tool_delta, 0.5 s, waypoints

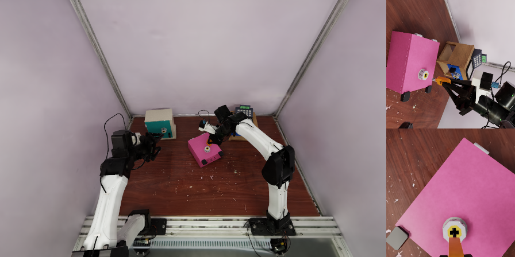R 81 703 499, -48 87 14, 40 8 91, 9. L -162 577 403, 56 45 70, 26 -89 37, 69. Camera 873, -1 77 64, 100 2 0

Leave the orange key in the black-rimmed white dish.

R485547456510511580491 L500500500500500500501
